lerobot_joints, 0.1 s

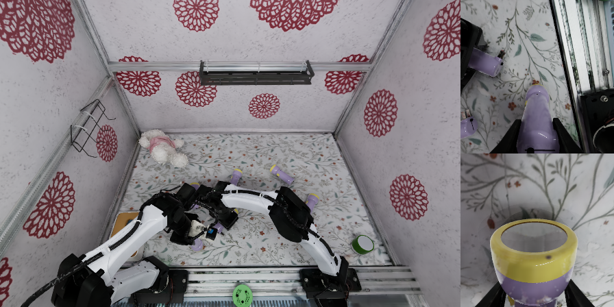R joints 60 134 106 -65 2 103, 221 73 17, 2 -6 -100, -67 -74 3, 59. L joints -31 64 45 -68 15 74, 124 183 111, -7 -25 -97, -96 27 0, 37. Camera -131 53 888, 64 -1 -77, -1 -100 0
{"right_j1.pos": 60.2, "right_j2.pos": 134.2, "right_j3.pos": 106.3, "right_j4.pos": -64.8, "right_j5.pos": 2.1, "right_j6.pos": 102.6, "right_grip.pos": 63, "left_j1.pos": -30.5, "left_j2.pos": 64.4, "left_j3.pos": 45.5, "left_j4.pos": -68.2, "left_j5.pos": 15.1, "left_j6.pos": 74.4, "left_grip.pos": 40}

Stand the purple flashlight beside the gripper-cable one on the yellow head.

{"right_j1.pos": 60.3, "right_j2.pos": 133.8, "right_j3.pos": 105.1, "right_j4.pos": -63.3, "right_j5.pos": 2.1, "right_j6.pos": 101.8, "right_grip.pos": 63, "left_j1.pos": -30.9, "left_j2.pos": 63.8, "left_j3.pos": 44.2, "left_j4.pos": -67.1, "left_j5.pos": 14.3, "left_j6.pos": 73.6, "left_grip.pos": 63}
